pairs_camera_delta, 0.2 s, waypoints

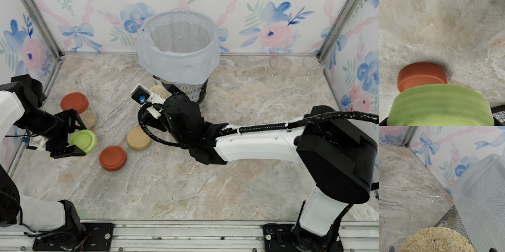R -93 -83 675, -50 -60 63, 66 -73 -17, 78. L -316 43 710, 36 38 85, -17 -87 46, 81. Camera 714, 0 -56 -83

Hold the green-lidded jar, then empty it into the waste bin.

R: position x=+48 y=-27 z=-52 rotation rx=-1.5 ry=+12.4 rz=+3.1 grip=-16 | L: position x=-46 y=+46 z=+24 rotation rx=-6.3 ry=-6.7 rz=+0.1 grip=-17
